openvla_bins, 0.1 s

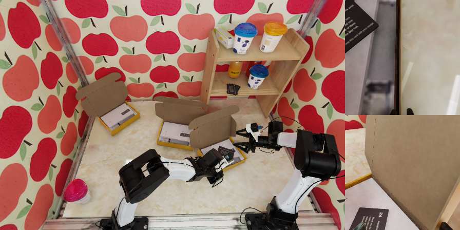R 320 118 913, -93 -8 36, 31 -72 62, 70. L 222 268 869, 62 27 74, 39 71 -59, 8. Camera 888, -1 -64 -77

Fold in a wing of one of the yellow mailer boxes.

132 132 124 127 129 126 193 129 124 124 129 128 128 65
